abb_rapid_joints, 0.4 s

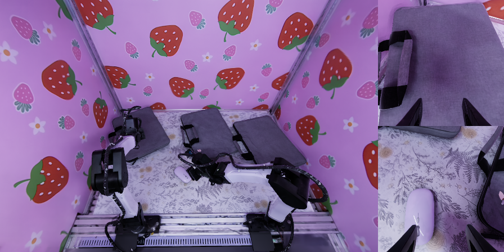R joints 59 98 53 -1 10 10, 254 51 82, 49 48 -72, 70 -71 1, 62. L joints 6 101 62 -7 -11 -11, 460 384 106, 65 26 -71, 36 -93 0, 50. Camera -123 63 879, 64 0 -77, -1 -100 -1
T_ROB_R: MoveAbsJ [58.6,98.0,52.7,-1.4,10.1,9.6], vmax, fine, tool0;
T_ROB_R: g_MoveTo 61.9;
T_ROB_L: MoveAbsJ [5.7,101.0,62.4,-7.4,-10.9,-10.9], vmax, fine, tool0;
T_ROB_L: g_MoveTo 49.9;

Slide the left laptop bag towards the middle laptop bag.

T_ROB_R: MoveAbsJ [66.1,99.1,47.5,8.6,15.8,13.3], vmax, fine, tool0;
T_ROB_R: g_MoveTo 84.6;
T_ROB_L: MoveAbsJ [11.8,107.9,68.2,-7.0,-9.5,-9.3], vmax, fine, tool0;
T_ROB_L: g_MoveTo 51.8;
